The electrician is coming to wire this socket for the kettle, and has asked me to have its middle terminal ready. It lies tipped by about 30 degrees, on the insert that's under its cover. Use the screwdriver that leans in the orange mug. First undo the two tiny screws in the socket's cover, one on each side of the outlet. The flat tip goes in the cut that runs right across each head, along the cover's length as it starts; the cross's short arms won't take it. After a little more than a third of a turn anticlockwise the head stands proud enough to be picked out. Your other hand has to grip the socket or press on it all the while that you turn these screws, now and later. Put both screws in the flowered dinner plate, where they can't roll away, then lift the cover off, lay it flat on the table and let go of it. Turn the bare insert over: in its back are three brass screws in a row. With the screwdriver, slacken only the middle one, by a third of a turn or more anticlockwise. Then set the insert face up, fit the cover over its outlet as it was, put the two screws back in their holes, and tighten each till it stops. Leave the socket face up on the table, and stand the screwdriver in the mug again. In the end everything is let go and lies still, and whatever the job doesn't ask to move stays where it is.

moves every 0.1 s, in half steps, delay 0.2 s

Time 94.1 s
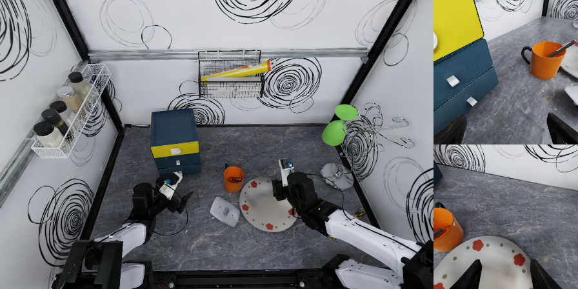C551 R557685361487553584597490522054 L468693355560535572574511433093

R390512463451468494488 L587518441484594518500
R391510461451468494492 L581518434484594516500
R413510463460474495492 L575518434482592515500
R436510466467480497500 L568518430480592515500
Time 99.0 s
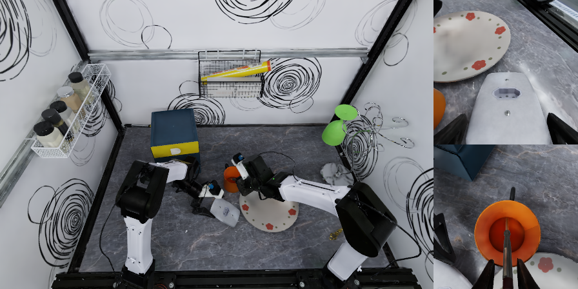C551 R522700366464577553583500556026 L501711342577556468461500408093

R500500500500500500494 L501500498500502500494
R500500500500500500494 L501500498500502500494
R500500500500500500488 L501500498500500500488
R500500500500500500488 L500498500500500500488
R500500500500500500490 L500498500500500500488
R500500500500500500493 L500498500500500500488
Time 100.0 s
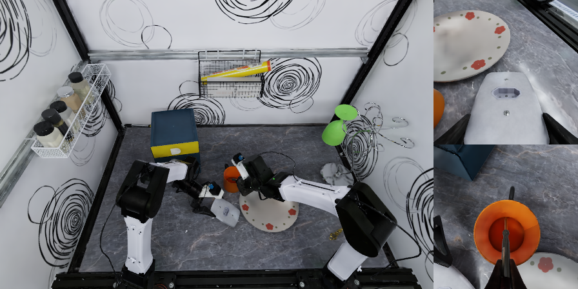C551 R522700366464577553583500556009 L501711342577556468461499408081

hold
hold
hold
hold
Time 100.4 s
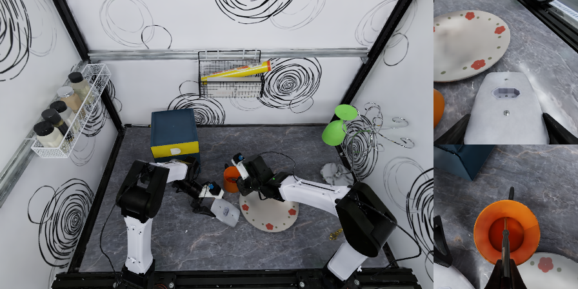C551 R522700366464577553583500556009 L501711341577556468461499408081

R501488498 L496492499
R501476498 L492486499
R506448489 L489484494502496501500
R512418483 L485482493503490499500
R510416484 L489482494504490499500
R510398484 L491482495507480498500
R511398480 L491484497509470497500
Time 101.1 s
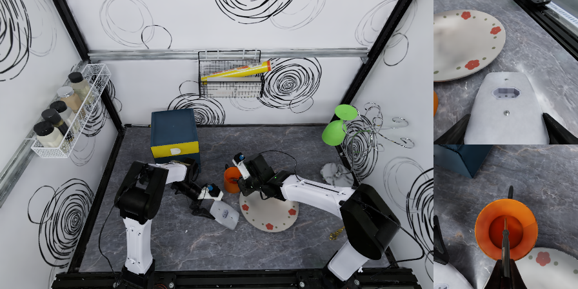C551 R523695365465578552583500556009 L500711338576555466462496407081

R513410479 L491486497509468497500
R511402474500498500500 L492484506511462497500
R511400468 L494486513511456497500
R508416469499496497500 L495488515511462497500
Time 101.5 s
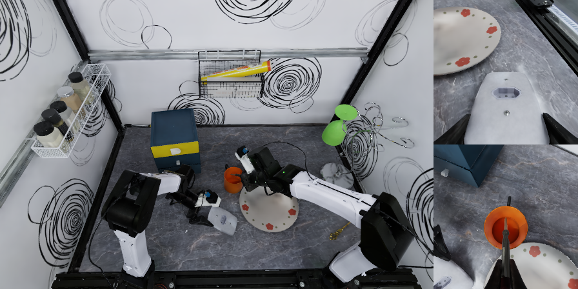C551 R524685363465577552583500556009 L498710332579556474472494404081

R495432452496488494500 L494488517513458498500
R479452436492480491500 L497488522515458499500
R475466435491478490500 L494488519515460501500
R476470439490480492500 L499486529515470501500
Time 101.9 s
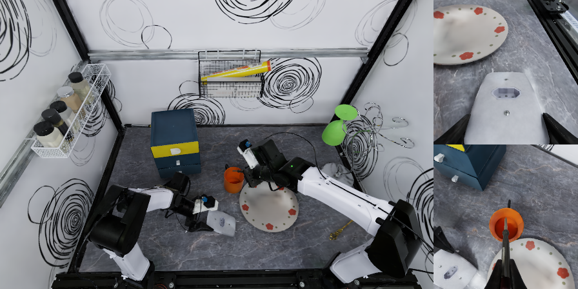C551 R525675360465579551582499558009 L496710328582556488490493401081

R481472449492482493500 L504486537515478499500
R481472456493484496500 L503490535515484499500
R482478460495484496500 L501492528515488499500
R486482468495488496500 L502490526515490499500
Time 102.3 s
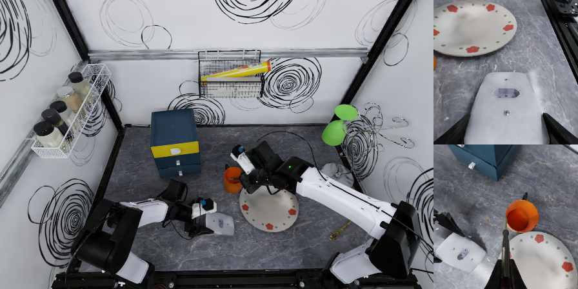C551 R520672351463583542575499567009 L495710327583556498503492400081

R486484472495488496500 L502488526517490499500
R485482474497490497500 L502488526516492501500
R486482478497492497500 L500490525516492501500
R489486484499494497500 L500492525515492501500
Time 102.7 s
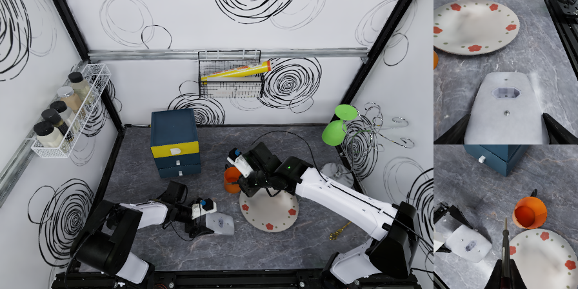C551 R519672347463584538571499570009 L495710327583556500505493400081

R493486489 L501496522513494500500
R494486492 L501502515509496499500
R494486494 L500504513507498498500
R494486494 L501504509506498500500
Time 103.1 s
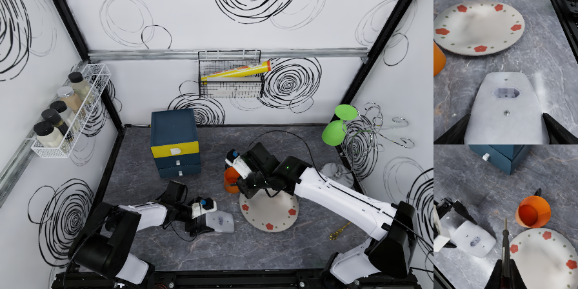C551 R518672346463585537570499571009 L495710329582557504508496400081

R495486496 L499504508
R499492497 L500504506
L500504506
L500504506
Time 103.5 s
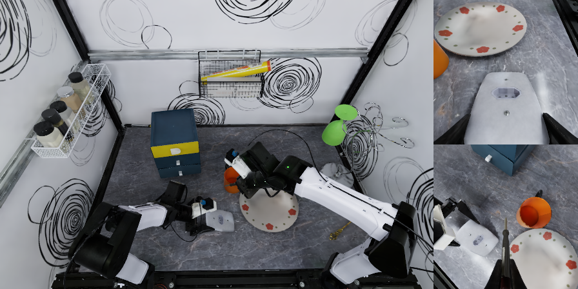C551 R517670346463585537569499572009 L495710329582556506508498400081

L501504504
L499504502
hold
hold
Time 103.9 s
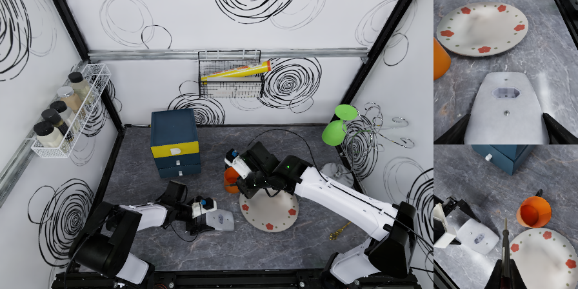C551 R518670345463585537569499572009 L495710330582556507508500400081

hold
hold
R496504492485514508490
R493508483470530515491
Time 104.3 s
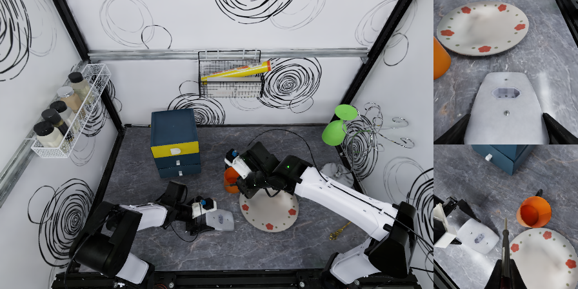C551 R517670345463585537569499572009 L495711330582557507509500400081

R491518472447552526491
R490526461430570533491
R489536452417584533491
R484538448410592531491
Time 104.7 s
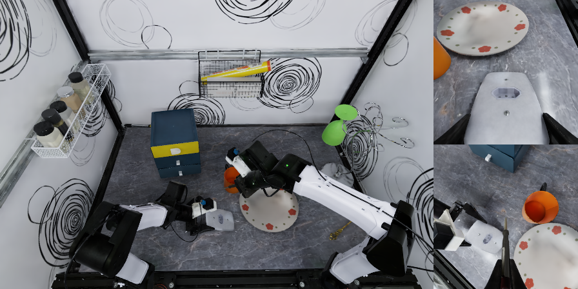C551 R516671343461587531578513562009 L495711330582557507509500400081

R483544450405596525491
R481546449402598522491
R485536457416582516491
R491530465432568513491
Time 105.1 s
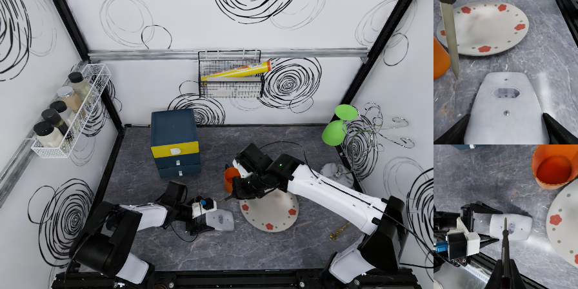C551 R513677336456589510590543509009 L495711330582557507509500400081

R499524477453546508491
R505522485470530502491
R509520492481518500491
R509518497488512498491
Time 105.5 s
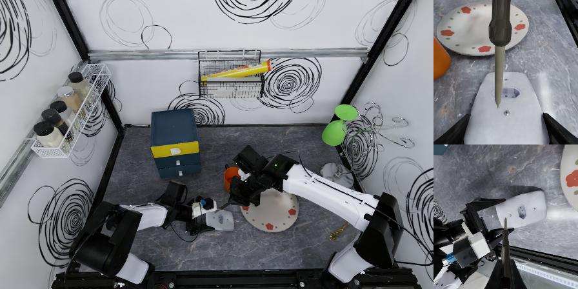C551 R510679332452588500585547476009 L495711330582557507509500400081

R509518497490508499491
R511518497491506497491
R509516499492504497491
R504510499
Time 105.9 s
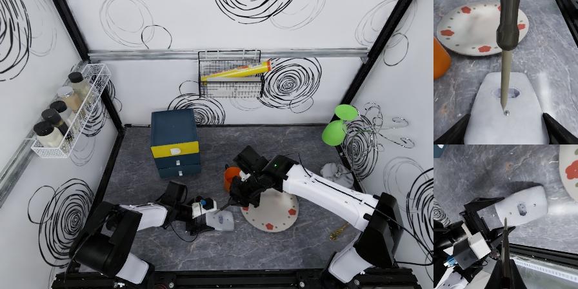C551 R511679331452588499584546472009 L495711330582557507509500400081

R503508497
R501506498
R503502499
hold
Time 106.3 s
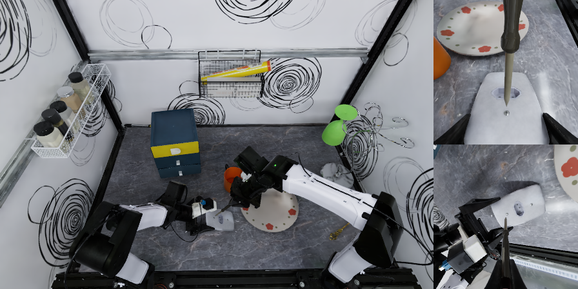C551 R511681331452588497584545469009 L495711330582557507509500400081

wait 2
R501504498
R501506496
R499508497
R496506499
R494504500
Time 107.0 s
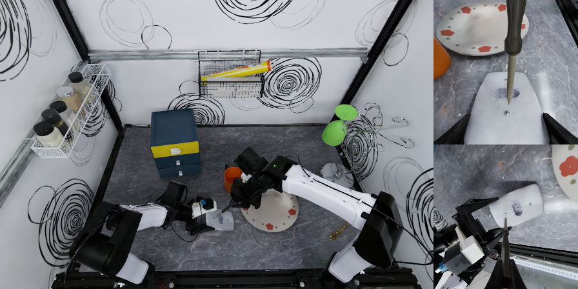C551 R512682331453588496584543469009 L495711330582557507509500400081

R492504499
R492506499
R491504501
R493504502
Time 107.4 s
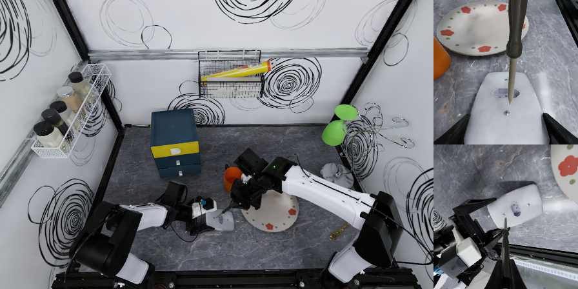C551 R512683331453588496584544468009 L495711330582557507509500400081

R493502502
R494502500
R494500500
R494500500
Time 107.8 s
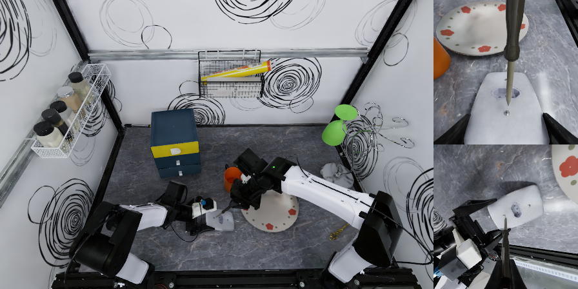C551 R512683331453588497584544468009 L495711330582557507509500400081

R496500499
hold
hold
hold
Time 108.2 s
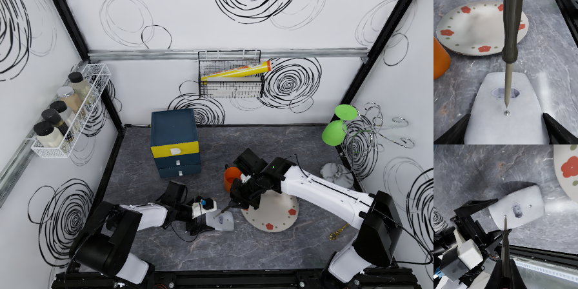C551 R511683331452588497584544468009 L495711330582557507509500400081

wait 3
R499502502
R499504502
R497506501
R498508499
R496508501
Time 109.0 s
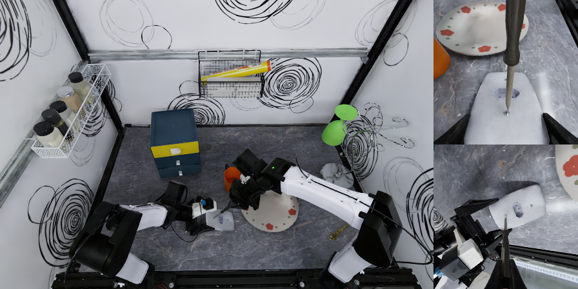C551 R511683331452588497584545469009 L495711330582557507509500400081

R496506501
R496506501
R497504501
R497504501
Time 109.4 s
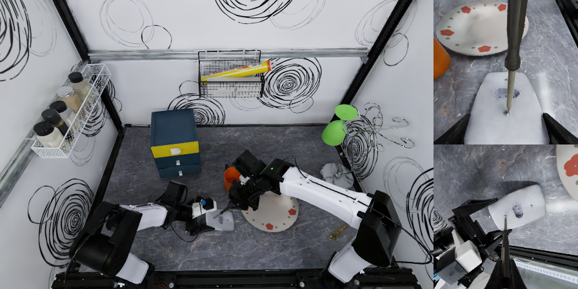C551 R510684331452588497584545469009 L495711330582557507509500400081

hold
hold
hold
hold
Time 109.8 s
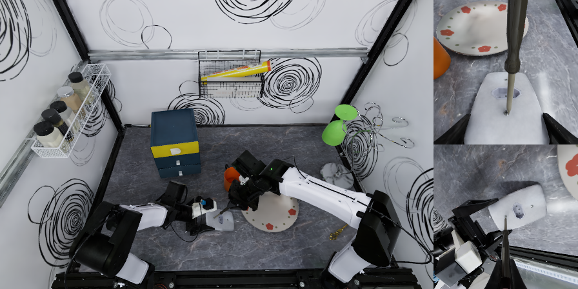C551 R510685331452588497584545469009 L495711330582557507509500400081

R502504501513478500491
R502504501527456501491
R502504501500500500491
R501504503471554499491
R501502503487524500491
R503502503515474501491
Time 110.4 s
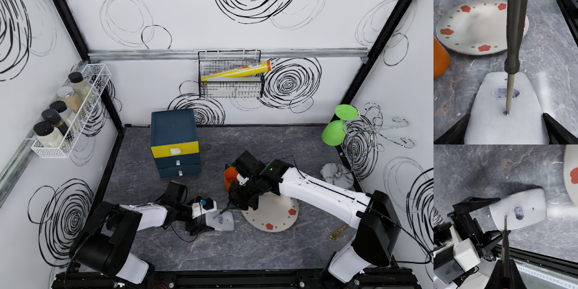C551 R510685331452588497585546475009 L495711330582557507509499400081

R503502503509488499491
R503502503488522498491
R503502505490520499491
R504502506500502500491
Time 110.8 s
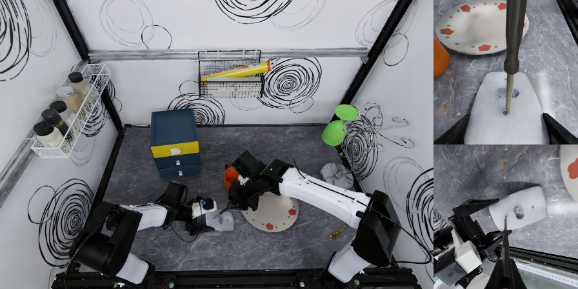C551 R510685331452588497584545469009 L495711330582557507509499400081

R501502503504492499491
R500500500504492499491
R500500500504494499491
hold
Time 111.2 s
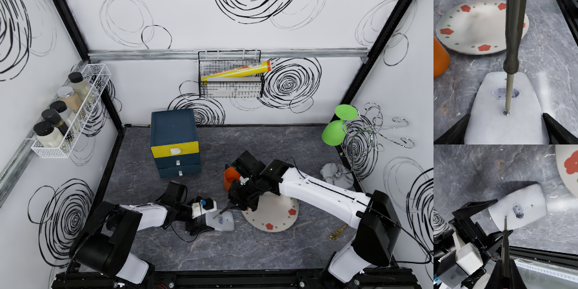C551 R510685331452588497583544466009 L495711330582557507509499400081

hold
hold
R496502501504496495491
R492502499503496491492
R490500499510484489491
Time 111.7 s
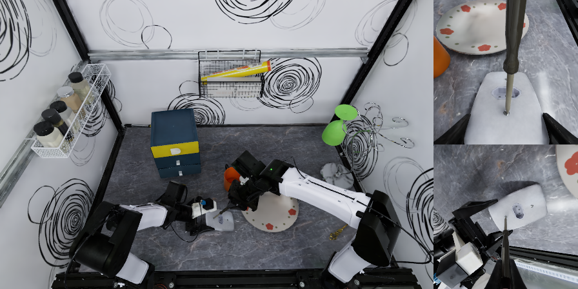C551 R510685331452588497583544466009 L495711330582557507509499400081

R490500499516472489491
R494502498528452492492
R499504497535436495491
R506508502526446504491
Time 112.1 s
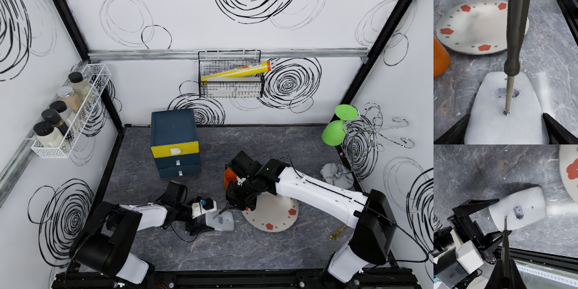C551 R509684330456590499588543479009 L495711330582557507509499400081

R511510506515462511491
R516514508502478518491
R518516508496486520492
R512512502482514515492
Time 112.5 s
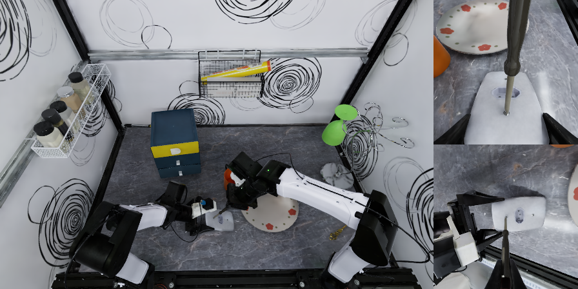C551 R509685331454589499589546502009 L495711330582557507509499400081

R505510497474538508492
R501506496464560501492
R497504495459572497492
R493500496472550490492
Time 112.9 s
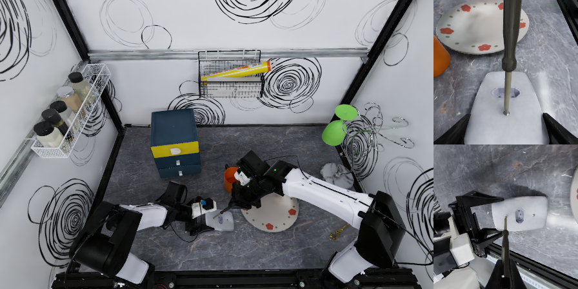C551 R511686331447585496585552489009 L495711330582557507509499400081

R491496497488524485492
R492496497496508488492
R496500499496504492492
R500502500497504497492
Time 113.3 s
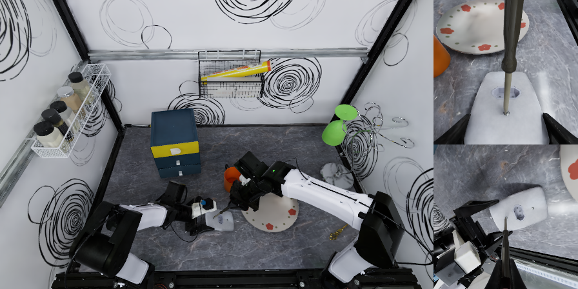C551 R510685331450587498583547470009 L495711330582557507509499400081

hold
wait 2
R503496499
R506490500
R509486499
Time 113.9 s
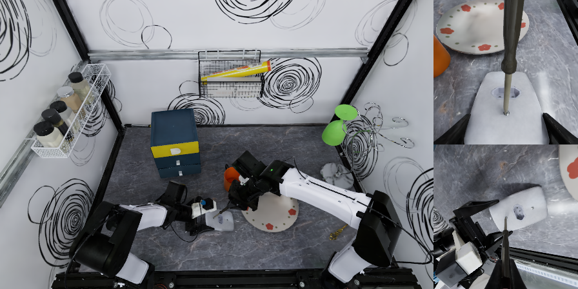C551 R510685331451587498583546469009 L495711330582557507509499400081

R511480499
R512474502
R515468505499500497492
R513472504 L497504503
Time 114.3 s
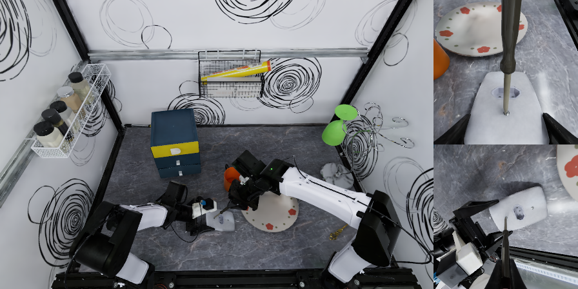C551 R510684331453588497584544468009 L496710330583556506508500400081

R509476505 L495506503
R509484505 L496506501
R506486506 L496508501
R504484508 L496508501
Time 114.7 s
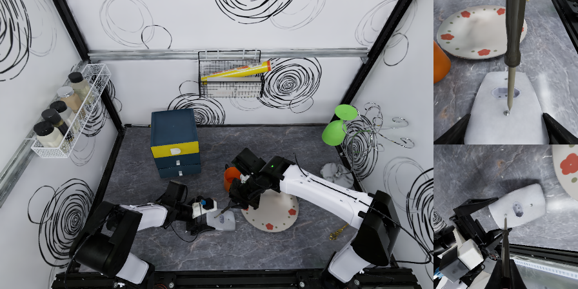C551 R511683330454589496585542468009 L496710330583555506507500400081

R503484509 L496506501
R501484509 L496506501
R503488505 L496506501
R501490503 L497504501
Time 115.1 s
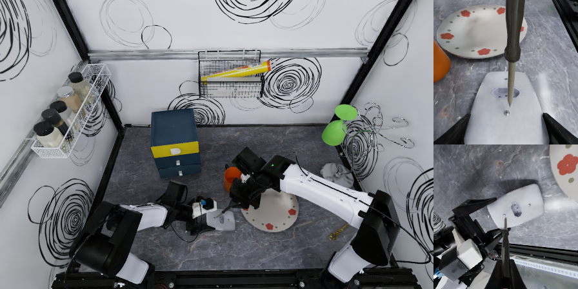C551 R512682331455589496585542467009 L496710330583555506508500400081

R500494500
R500494500
R500492500
R500494500
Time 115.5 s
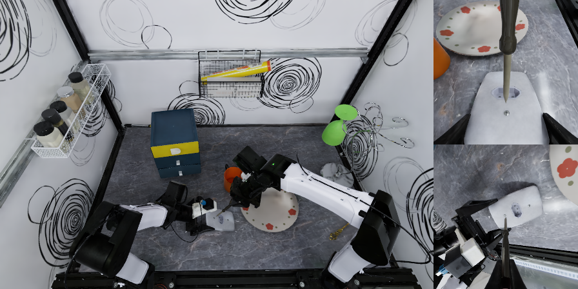C551 R512682332454589496585542468009 L495711330582557507509500400081

R500494500
R500494500
R501494498
R500496500
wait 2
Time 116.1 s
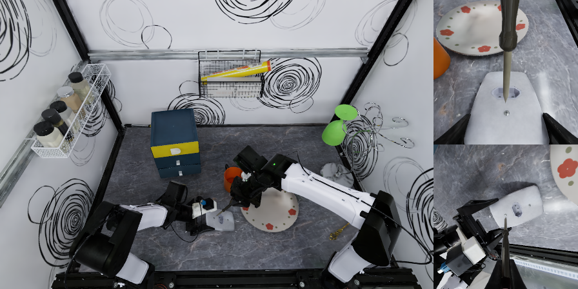C551 R512681332454589497585543469009 L495711330582557507509500400081

hold
R497504495
R496506492498502499492
R496508492
R496512494496504499492
R493514496
R493516496
R491520495
R491522495
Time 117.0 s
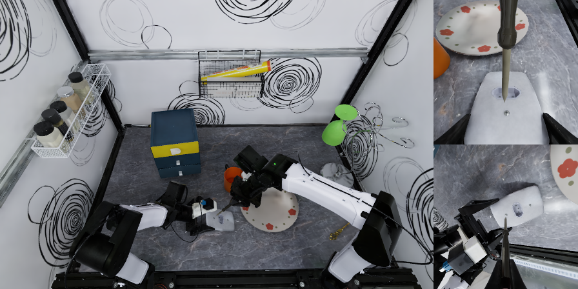C551 R512681332453588497584543468009 L495711330582557507509499400081

R494524494
R494524492
R497524491
R497524491495502496492
